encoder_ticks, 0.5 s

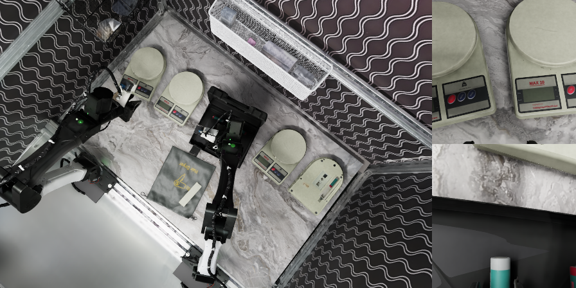R joints 28 140 113 -41 -33 -76, 439 35 28, 1 63 -78, 93 27 23, 22. L joints 4 67 45 -23 3 3, 336 321 152, 70 1 -71, 1 -100 0, 35. Camera 309 -103 1096, 10 8 -99, 64 -77 0
2363,3638,3331,1578,1672,1183,22,2092,2813,2556,1790,2085,2079,35

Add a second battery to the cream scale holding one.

2363,3641,3326,1588,1681,1184,4,2092,2813,2556,1790,2085,2079,35
